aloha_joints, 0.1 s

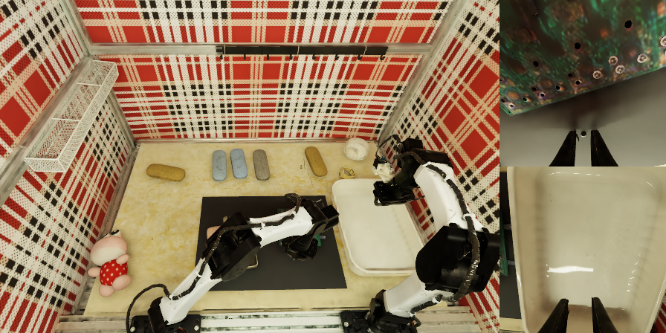R joints -12 92 86 -74 -3 -17, 314 -361 174, 16 2 -99, 9 -100 0, 19. L joints -62 136 114 -72 2 -38, 201 -92 24, -7 4 -100, -41 -91 -1, 15. Camera -128 80 895, 64 -3 -77, -2 -100 1
[-1.086, 2.378, 1.991, -1.248, 0.027, -0.668, 0.16, -0.217, 1.612, 1.493, -1.299, -0.044, -0.305, 0.21]

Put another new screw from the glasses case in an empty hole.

[-1.086, 2.383, 1.987, -1.241, 0.026, -0.669, 0.16, -0.217, 1.612, 1.493, -1.299, -0.044, -0.305, 0.22]
